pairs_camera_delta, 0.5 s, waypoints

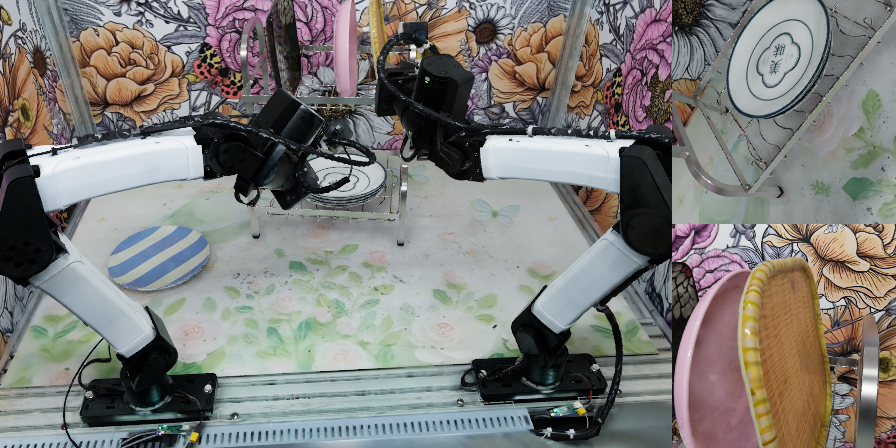R 97 -256 937, -20 -69 69, 98 -12 16, 24. L -58 -79 928, 23 -1 97, 54 83 -12, 26. Camera 763, -1 -80 -61

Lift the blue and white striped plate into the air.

R: position x=-70 y=+64 z=+16 rotation rx=-15.4 ry=-13.4 rz=+6.1 grip=+1 | L: position x=-38 y=-37 z=-93 rotation rx=-2.0 ry=+6.3 rz=-26.8 grip=+6
